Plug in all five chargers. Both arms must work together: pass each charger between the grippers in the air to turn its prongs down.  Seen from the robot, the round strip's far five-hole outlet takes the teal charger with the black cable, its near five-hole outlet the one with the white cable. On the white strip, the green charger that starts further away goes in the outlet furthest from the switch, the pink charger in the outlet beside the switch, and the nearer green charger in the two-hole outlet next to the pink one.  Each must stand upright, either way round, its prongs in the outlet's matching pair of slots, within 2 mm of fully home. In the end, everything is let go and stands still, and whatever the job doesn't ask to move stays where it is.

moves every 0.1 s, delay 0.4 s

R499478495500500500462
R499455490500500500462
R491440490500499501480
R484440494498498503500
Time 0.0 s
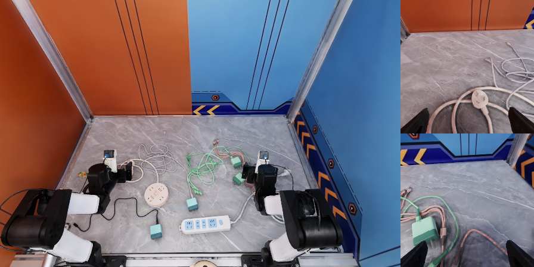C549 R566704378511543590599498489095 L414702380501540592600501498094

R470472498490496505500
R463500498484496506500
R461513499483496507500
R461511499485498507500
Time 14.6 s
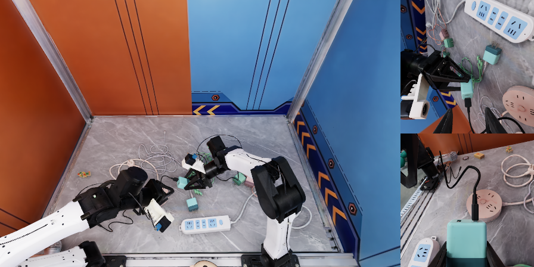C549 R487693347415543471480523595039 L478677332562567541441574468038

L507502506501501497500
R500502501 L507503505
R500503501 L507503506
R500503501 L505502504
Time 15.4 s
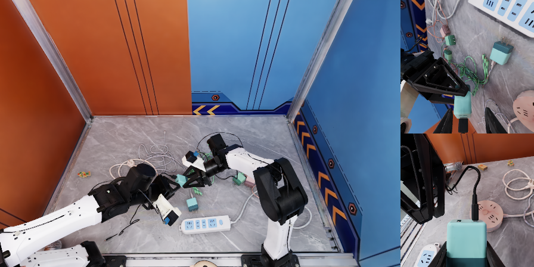C549 R486688347412538470476520595039 L481681337562566543442575469038

R501503500 L502500498
R501503500 L501500498
R501503500 L501500498
R501503500
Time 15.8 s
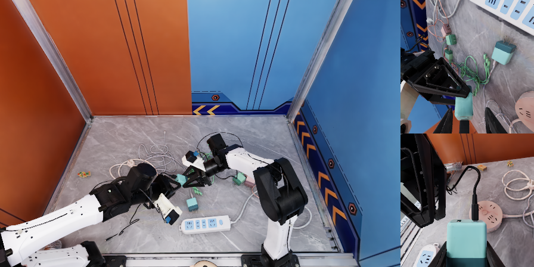C549 R486688347412538470476519595039 L482681337563565543442576470038

R501503500
R501503500
R501503500
R501503500
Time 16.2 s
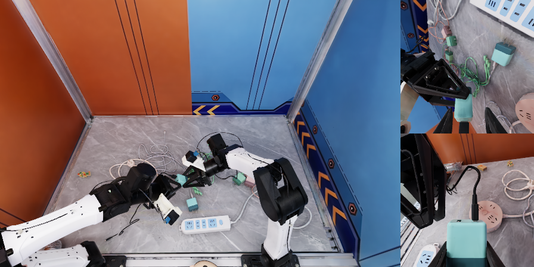C549 R486688347412538470476520595039 L482681337564565542443576470038

R501503499
R501503500 L500501508
R501503500 L501502515
R500503500 L502502518500500501500
R500502500 L505501516500502500500
L507496514
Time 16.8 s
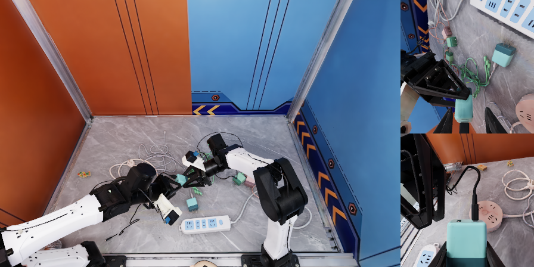C549 R486688347412538470476520595039 L482681337564564542443576470038

L506495515
R499499498 L504495516501500499500
R499498498 L503495517
R498498496 L502496518
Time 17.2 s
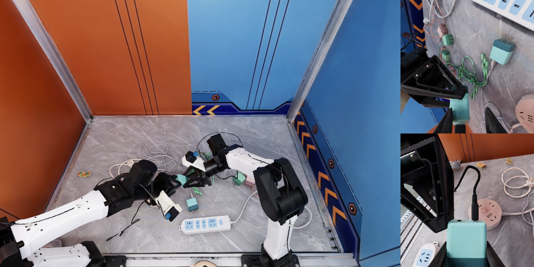C549 R486689347413540471477520595039 L482685341564566539441575469038

R498497496 L501497517502498500500
R498498496 L501496513
R499499497 L501495509
L502494506
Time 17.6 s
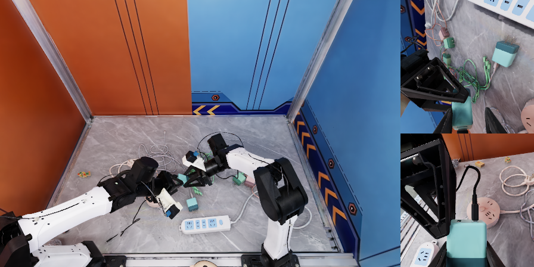C549 R486689348413540472478520596039 L484685343566566537442575469038

L502494505
L502494505
L501494505
L501495504
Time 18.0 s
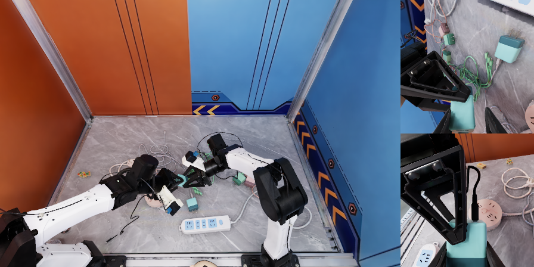C549 R486688347413539471477520595039 L483686345566565538442576469038

L500496503
R501502501 L499498502
L499500502
hold
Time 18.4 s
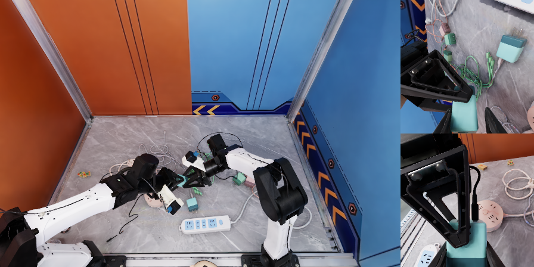C549 R486688346412538470476521595039 L484685346566565538442576470038

hold
hold
hold
L500500501501499500475
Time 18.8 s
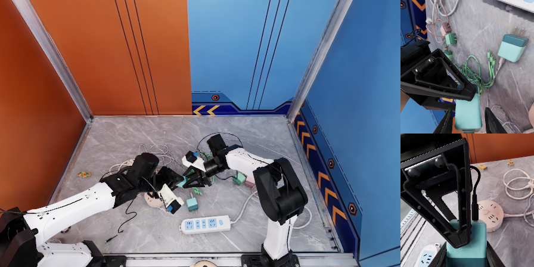C549 R486688346412538470476521595039 L484684346566565538442576470038

L500499501501499500475
L500499501501499500487
L500500501500499500489
L500499501500499500489
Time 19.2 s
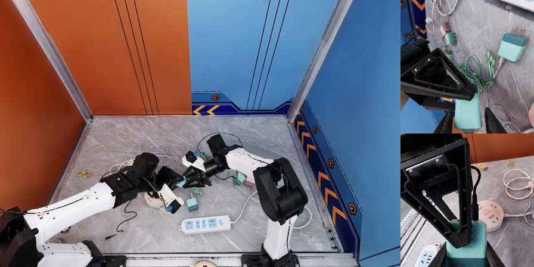C549 R486688346412538470476521595039 L484685346565566538442575469027

L500499500500499500489
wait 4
R500501501500500499518
R500501501500500499518
R500501500500500499514
L502499498
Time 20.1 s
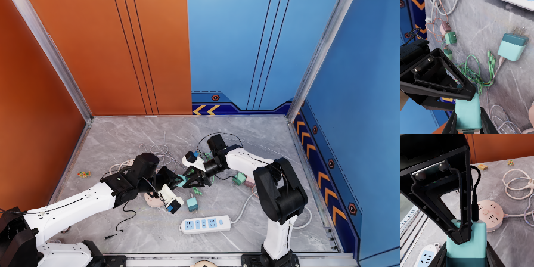C549 R486688346412538470476520595039 L484684346565565538442576470025

R499499502 L502499497
R499499502 L502499497
R512493506 L502499497
R525487510 L502499497
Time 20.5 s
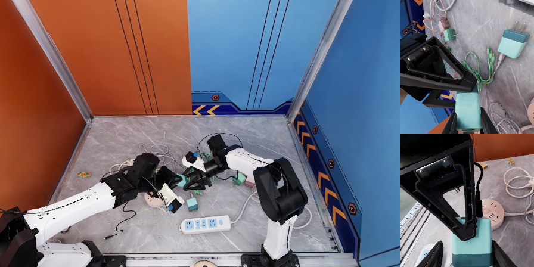C549 R486689346413539470476521595056 L483685347563566540442575469025

R524486510 L502499497
R528484507501502499500 L501499498
R529485498500502496500
R530486493502506491500 L493503500498498506490
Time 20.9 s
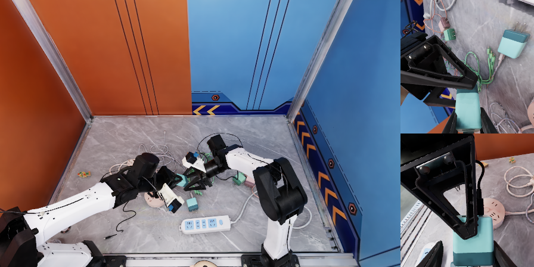C549 R488688347413539470476521595056 L483685347564566540442575469025

R531483492505510486500 L484507501496494512490
R530483490507514484500 L477510502494490518490
R530488489505517483500 L471517502493488523490
R530497493503521483500 L467523501491486526490
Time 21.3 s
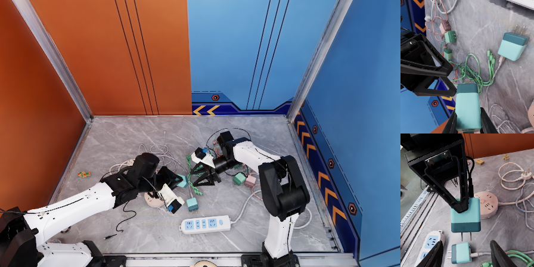C549 R498686349414545474482522596056 L483684346564567539441574468025

R530501498503523484500 L464527499490486527490
R530501501504525486500 L462526497490486528490
R530499504506526487500 L461525497490486528490
R530498507506527489500 L461523497490486528490
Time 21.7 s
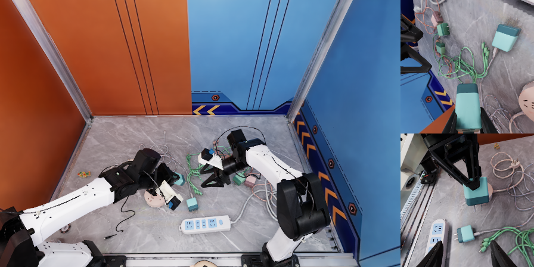C549 R506682345419557487496516599056 L479683348552576540435565460025

R530497508507527491500 L461523496491485528490
R531497510507528493500 L461522496491486528490
R529497510507527494500 L463521495491487528490
R522496511507521496500 L468517495493490523490
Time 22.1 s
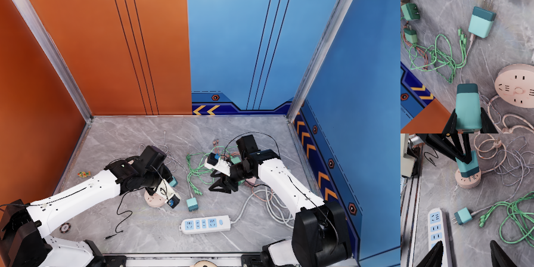C549 R515682343427568507519511597056 L471687348530588538429547447025

R513496511505514499500 L473518497493490522490
R507496511504509500500 L477518497493491522490
R504496509504506501500 L482518499493491521490
R502495508504505501500 L482518498494492520490
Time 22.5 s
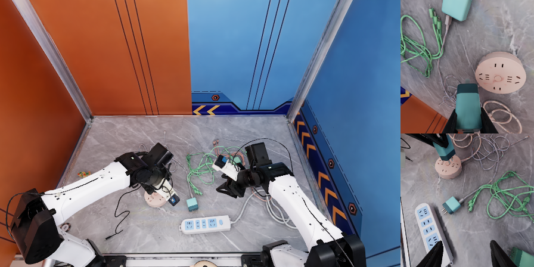C549 R523682343437573525541504591056 L465691349508594533428528436025

R502495507504504501500 L481515497495493519490
R501494507504503502500 L482513497495494519490
R501495505504502502500 L482513497495494519490
R500496504503501501500 L483513496495495518490
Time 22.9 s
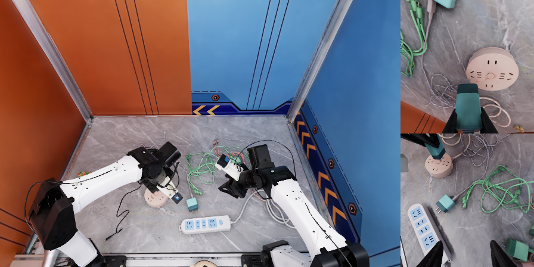C549 R524683344439574529546504589057 L464695351494596527431516430025

R500497502 L481510493496497515490
R500498501 L481507492496498513490
R500499500 L482504492497499511490
L483504493497500511490
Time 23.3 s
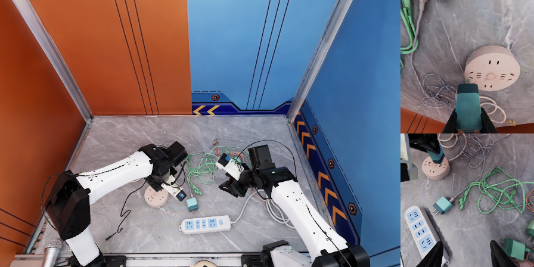C549 R524682345439573532548501588057 L464698353484596524434508425025

L484505493498500511490
L484505493498500511490
L487505494498500509490
L490504495498501506490
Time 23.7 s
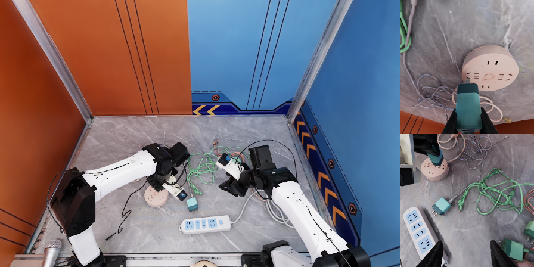C549 R524682346439572533548501588057 L463698352482596523435506424025

L493503496498500504490
L496502497
L497503497
L499503498
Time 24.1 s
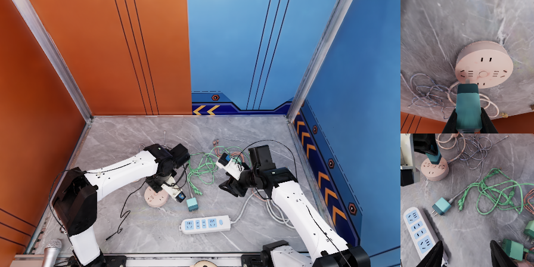C549 R524682346439572533548501588057 L461699351475594522435501424025

L500502499
L500502499
L500502499
L500502499
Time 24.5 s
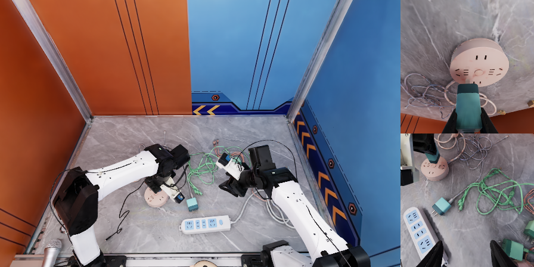C549 R524682346439572533548501588057 L460699351473594521435499424025

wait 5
L501503501
L501506502501501499490
L502506502
L502507504
L504506506
L503506505
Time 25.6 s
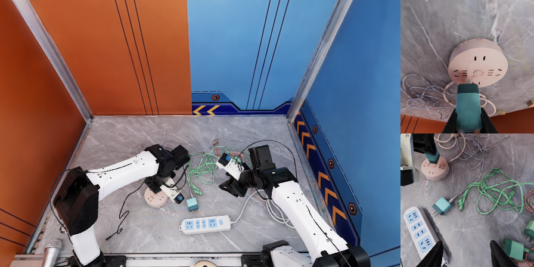C549 R524682346439572533548501588057 L459700351472594521435498424025

L503504504
L502501503
L502499503
L501499503
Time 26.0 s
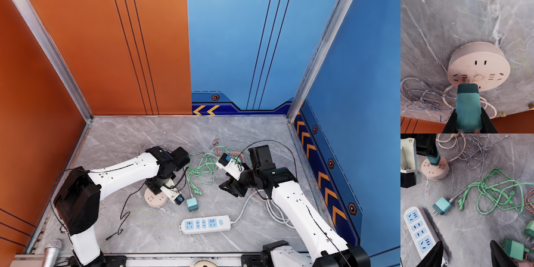C549 R524682346439572533548501588057 L459702351473594521435498424025

L501499503
L501499502
L501499501
hold
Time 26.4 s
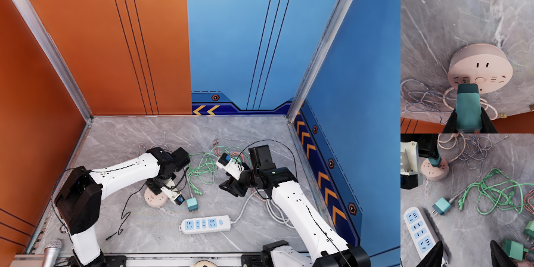C549 R524682346439572533548501588057 L460703351473594521435498424025

hold
hold
hold
L500500501
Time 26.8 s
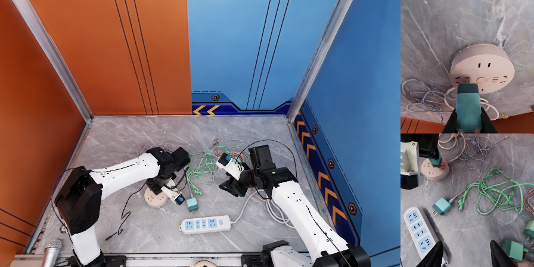C549 R524682346439572533548501588057 L460703351474594522434499425025

hold
L499502501
L499503501
L499504501
L499504501
L499506501
L499508501
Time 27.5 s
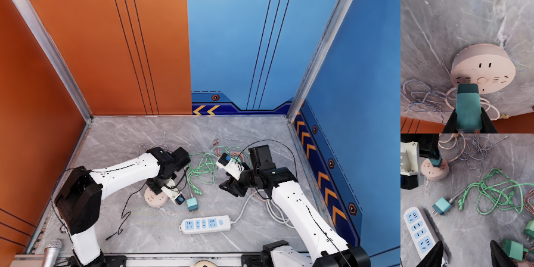C549 R524682346439572533548501588057 L460703351474594522434499425025

L499511501
L500514501
L500514501
L500514502
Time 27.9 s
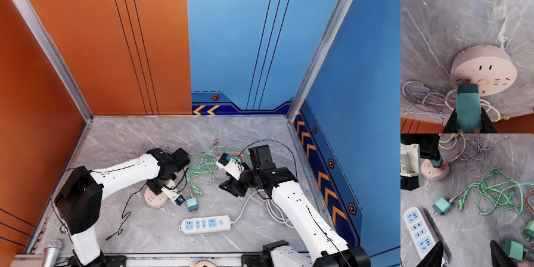C549 R524682346439572533548501588057 L460705351474594522434499425025

L500516501
L500518501
L500521500
L499519500
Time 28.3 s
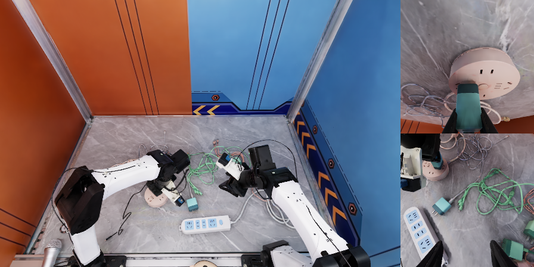C549 R524682346439572533548501588057 L460706352474594523434500425025

L500515500
L499515499
L499515499
L499515499
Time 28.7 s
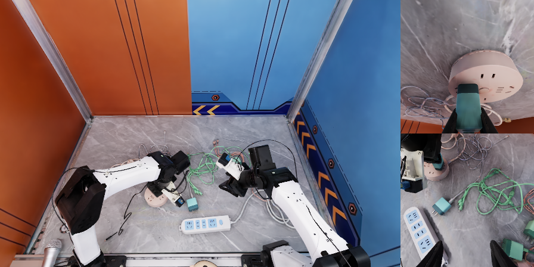C549 R524682346439572533548501588057 L460708352474594524434500425025

L499515499
L499515499
L499515499
L499515499
L499515499
L499515499
L499515499
L499515499
L499515499
L499511499499499500514
L499508500499499500513
L500503500499500500510
L501495501
L502483500
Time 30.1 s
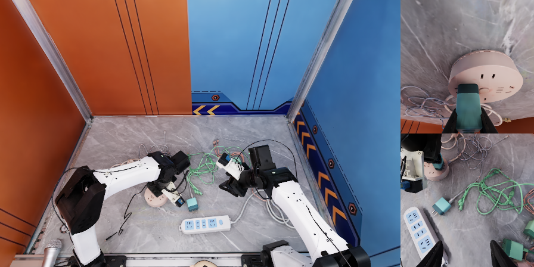C549 R524682346439572533548501588057 L460708352474594524434501425027

L504471499
R492504497499506499500 L507458496500500498500
R484507493497512498500 L508451493499500497500
R482509491496515497500 L505454490498500496500
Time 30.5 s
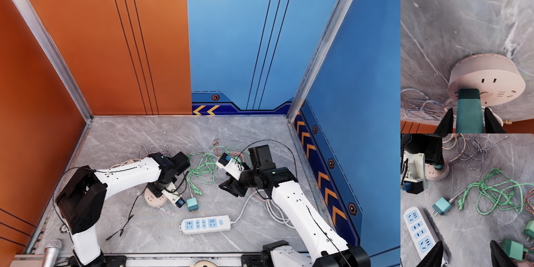C549 R524682346439572533548501588057 L460709352474594523433500425037

R481517490493521496500 L501458487498500491500
R482523491491528495500 L495463485497500486500
R479525490491531494500 L492468485497502480500
R480525492492534494500 L489474486497504477500
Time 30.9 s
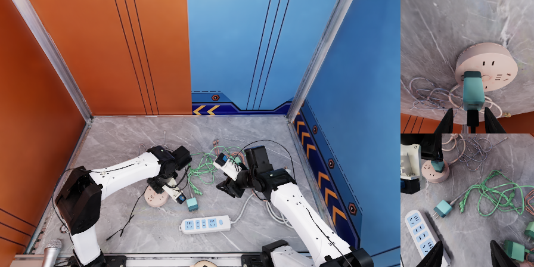C549 R519680343442573536552500585057 L463697352477594524433502426037

R482525496493537494500 L490481487498506475500
R482522498494538494500 L498483490501509473500
R480515499496538495500 L504482491504511472500
R479509499497538496500 L507479493507512472500
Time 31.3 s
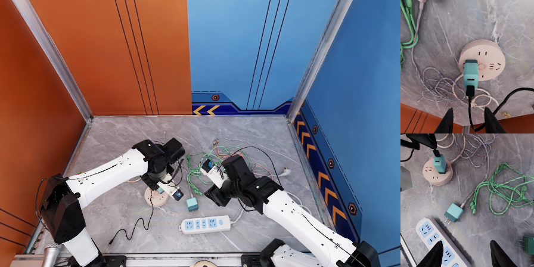C549 R510685336452579538565503576057 L459688348490597523433511426037

R482514497498535496500 L509476494510513472500
R486521495497533495500 L510475495512514473500
R497532498499526495500 L511477496513513476500
R503535501501519496500 L512479497512512479500
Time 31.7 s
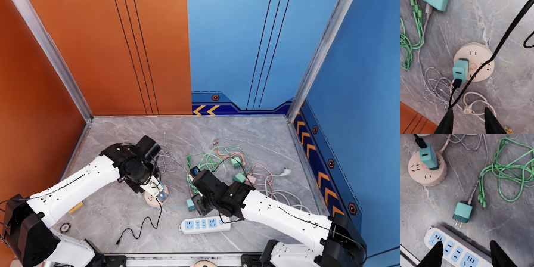C549 R500691332470586542583503555057 L454684344513596523433526430037

R507534503502513497500 L512481499511511482500
R507533502503509498500 L512482501509509485500
R507528501503506497500 L511484502508507488500
R506520501503504497500 L510483500510508486500
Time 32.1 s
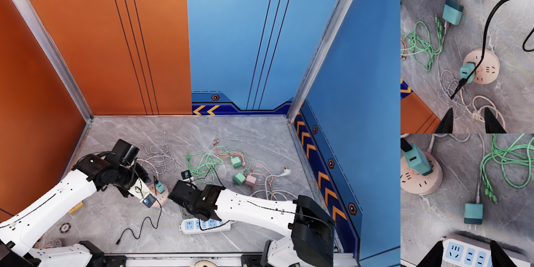C549 R494698330483589543594502535057 L453680341534589530434545440037

R506513501503503497500 L507482498512508485500
R507511501503502497500 L506480497513508485500
R508512500503502496500 L509479499511508487500
R509512500503502495500 L510481500511508488500
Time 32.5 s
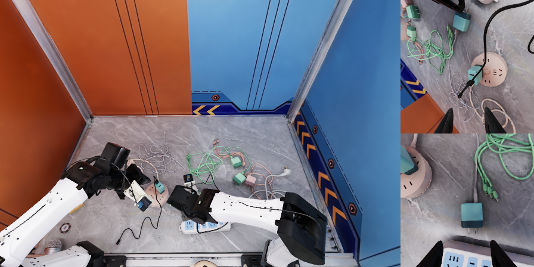C549 R494704331485589544596502529057 L454678340544584533435554447037

R510512499502502495500 L509483500511508489500
R509511499502502495500 L507483498512508488500
R506507500501501497500 L507480498513508488500
R503503501 L508481499511507489500
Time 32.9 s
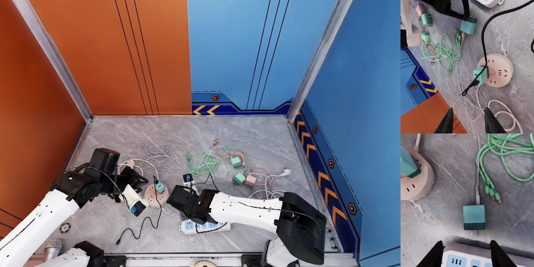C549 R494704331484588545596503529057 L453676338552577537437564455037

R501500501 L509483501508506491500
L509486503506504493500
L508488504505503494500
L507489503504503494500
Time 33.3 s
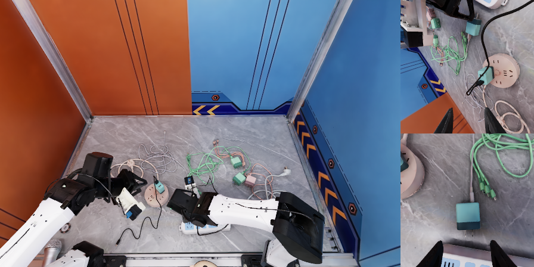C549 R496707331488588546596499528057 L453674336559570540440571464037

L507489503504503494500
L505490502503502495500
L504493502503501497500
L502496501
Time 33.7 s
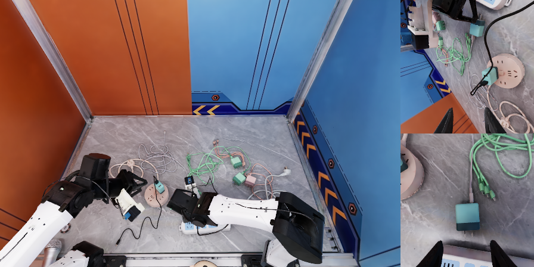C549 R496707331488588546596499528057 L454673336561568541441574467037

hold
hold
hold
hold
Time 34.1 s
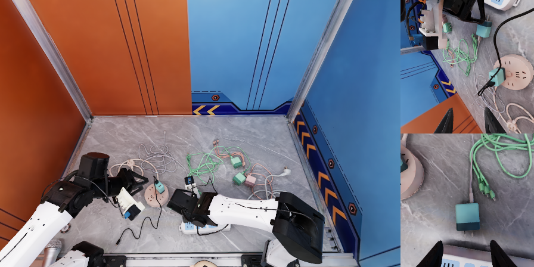C549 R496707331488588546596499528057 L455670337564564542443577471037

R500509503500497500500
R500517507500494500500
R499520508500494500500
R496518509499495501500
R491516508499496502500
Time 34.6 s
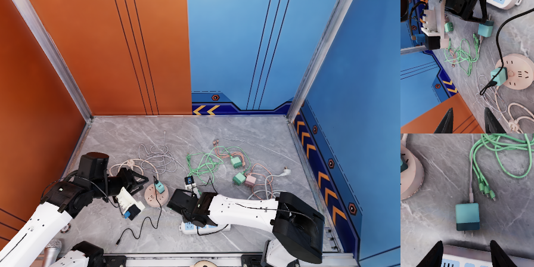C549 R496708331488588547596498529057 L455670337564564542443577471037

R490516508499497503500
R492513505499498502500
R494512505
R494509504
